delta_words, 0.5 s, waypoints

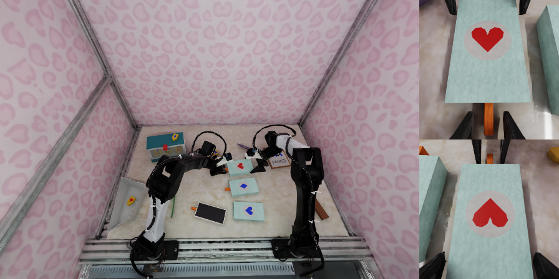R 225 859 524, -69 71 -13, -18 0 98, 92. L 78 871 498, 69 71 11, 17 -1 -99, 33. Camera 893, 0 77 64, 100 0 0

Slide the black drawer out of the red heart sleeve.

R left 2 down 6 tipleft 1 L left 2 down 2 ccw 1 close 1
